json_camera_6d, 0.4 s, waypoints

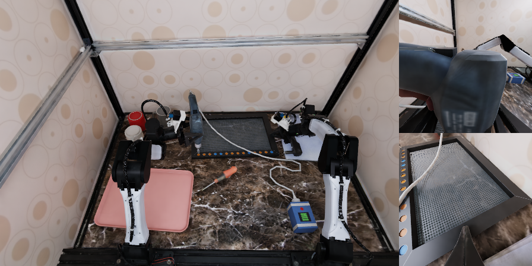R 368 5 1089, -69 16 70, 42 -70 58, 0. L -9 -22 911, 98 -21 6, 20 75 -63, 77. Camera 877, -3 -65 -76
{"right": {"position": [0.368, 0.005, 1.089], "rotation": [-0.585, -0.699, -0.412, 0.423, -0.696, 0.580], "gripper": 0.000}, "left": {"position": [-0.009, -0.022, 0.911], "rotation": [-0.089, -0.630, -0.771, 0.200, 0.747, -0.634], "gripper": 0.077}}

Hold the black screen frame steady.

{"right": {"position": [0.369, 0.017, 1.100], "rotation": [-0.582, -0.708, -0.399, 0.424, -0.683, 0.594], "gripper": 0.000}, "left": {"position": [-0.009, -0.022, 0.914], "rotation": [-0.090, -0.627, -0.774, 0.215, 0.747, -0.629], "gripper": 0.036}}
